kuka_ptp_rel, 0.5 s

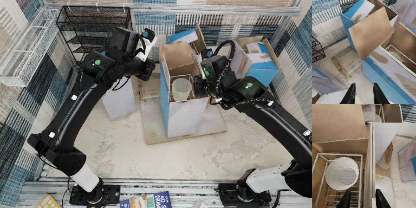R joints 39 79 88 -50 22 18, 336 -122 315, 77 14 -62, 18 -98 0, 34. L joints -34 93 117 -62 0 1, 357 68 377, 65 -44 -62, -56 -83 0, 27. Camera -138 40 861, 56 1 -83, -1 -100 -2

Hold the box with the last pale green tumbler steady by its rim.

R: PTP_REL {A1 -0.23, A2 0.00, A3 -1.61, A4 1.24, A5 0.02, A6 0.02}
R: GRIP(33.8)
L: PTP_REL {A1 0.89, A2 -0.02, A3 -1.50, A4 0.67, A5 0.76, A6 0.34}
L: GRIP(27.7)
